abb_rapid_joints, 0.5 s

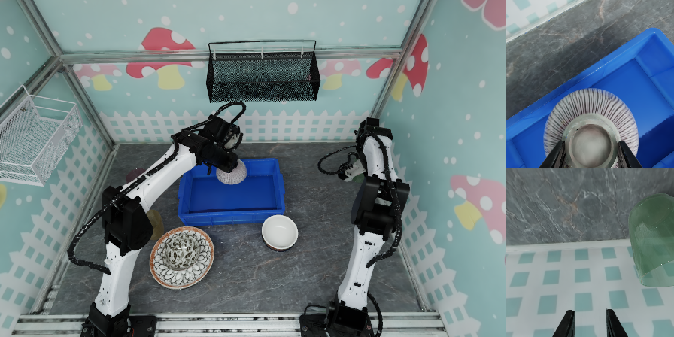R joints -16 131 122 -68 27 -109, 453 -512 132, 6 -50 -87, 100 1 7, 28. L joints -32 127 125 -53 1 1, 479 8 182, 47 -29 -83, -53 -85 0, 41. Camera -127 -69 884, 64 0 -77, -1 -100 0
T_ROB_R: MoveAbsJ [-15.8,131.0,122.2,-68.4,27.3,-108.7], vmax, fine, tool0;
T_ROB_R: g_MoveTo 27.6;
T_ROB_L: MoveAbsJ [-32.2,127.4,124.7,-52.5,0.5,0.7], vmax, fine, tool0;
T_ROB_L: g_MoveTo 40.5;

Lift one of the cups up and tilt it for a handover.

T_ROB_R: MoveAbsJ [-12.2,136.0,128.9,-70.1,34.2,-105.1], vmax, fine, tool0;
T_ROB_R: g_MoveTo 28.1;
T_ROB_L: MoveAbsJ [-32.2,127.0,124.5,-52.1,0.5,0.7], vmax, fine, tool0;
T_ROB_L: g_MoveTo 0.0;
